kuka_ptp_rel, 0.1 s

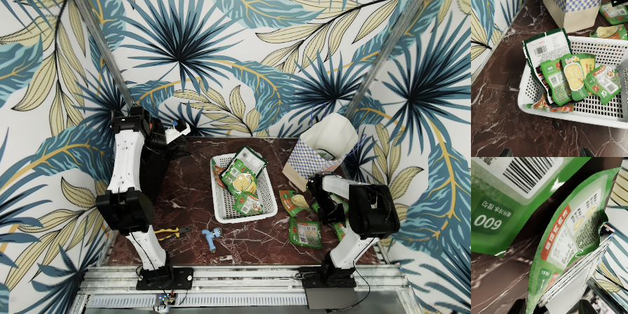R joints 1 101 54 -72 33 22, 179 -393 61, -41 -55 -72, -5 -78 63, 39. L joints 9 107 118 -85 53 75, 393 231 313, 28 -75 -60, -95 -31 -6, 50. Camera -103 64 880, 62 -2 -78, -1 -100 2

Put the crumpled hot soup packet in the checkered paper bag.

R: PTP_REL {A1 1.42, A2 -0.14, A3 0.87, A4 -1.63, A5 -0.98, A6 1.33}
R: GRIP(40.0)
L: GRIP(49.8)
